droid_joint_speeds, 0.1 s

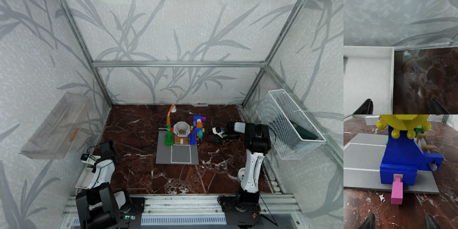R joints -8 133 82 -54 -72 -111, 388 -194 44, 6 95 -29, 100 -3 9, 56. L joints 21 67 29 -24 -38 -54, 189 486 78, 12 71 -69, 99 -12 5, 61. Camera -111 61 894, 64 -1 -77, -1 -100 0

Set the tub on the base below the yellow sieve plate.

[0.01, 0.02, 0.02, -0.01, 0.00, 0.01, 0.40, 0.06, 0.05, -0.03, 0.08, 0.01, 0.04, 0.34]
